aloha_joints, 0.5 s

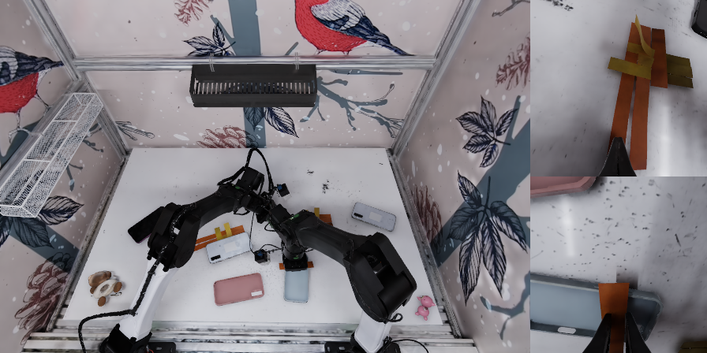R joints 36 101 65 -53 1 -58, 248 -126 31, 0 0 -100, 100 7 0, 16. L joints -31 143 112 -28 38 31, 431 -91 16, 1 -73 -69, -96 -20 19, 0. Camera -103 -53 912, 62 1 -78, 0 -100 -1
[-0.549, 2.500, 1.951, -0.485, 0.668, 0.545, 0.00, 0.630, 1.770, 1.126, -0.918, 0.023, -1.019, 0.17]

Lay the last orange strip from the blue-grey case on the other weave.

[-0.547, 2.509, 1.945, -0.503, 0.662, 0.540, 0.00, 0.473, 1.715, 1.221, -0.964, 0.020, -1.145, 0.11]
